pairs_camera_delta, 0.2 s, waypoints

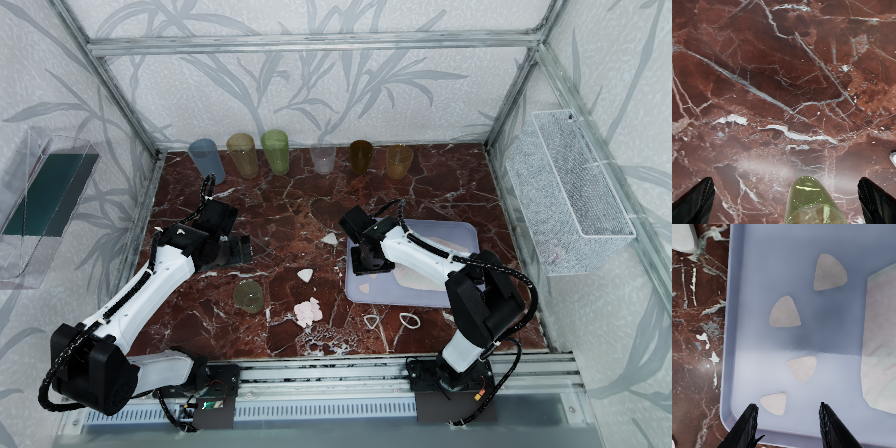R 89 113 970, -1 35 94, 100 -9 4, 42. L -273 81 909, -8 17 98, 98 -19 11, 95. Camera 963, -1 -51 -86

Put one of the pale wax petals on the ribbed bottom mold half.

R: position x=-10 y=+42 z=-1 rotation rx=-11.3 ry=+2.9 rz=+2.5 | L: position x=+34 y=+61 z=-24 rotation rx=-19.2 ry=+3.2 rz=-3.2
